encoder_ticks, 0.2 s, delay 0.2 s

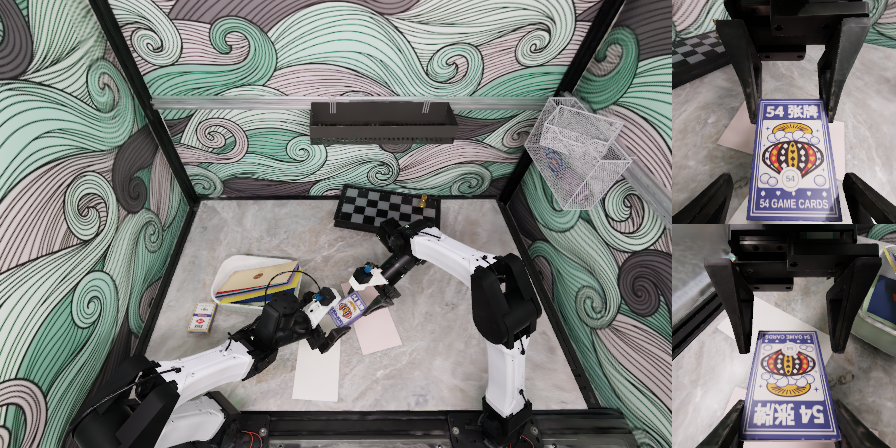R joints 29 117 90 -67 -53 -93, 263 -7 124, -41 69 -60, 86 51 -1, 61. L joints -37 70 20 23 20 9, 233 51 112, 46 -78 -43, -86 -51 0, 85. Camera -128 53 884, 65 0 -76, -1 -100 0
2376,3376,3071,1288,1440,988,61,1623,2847,2276,2307,2271,2153,85

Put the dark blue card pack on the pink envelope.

2376,3376,3071,1284,1442,988,49,1628,2791,2273,2224,2258,2144,86
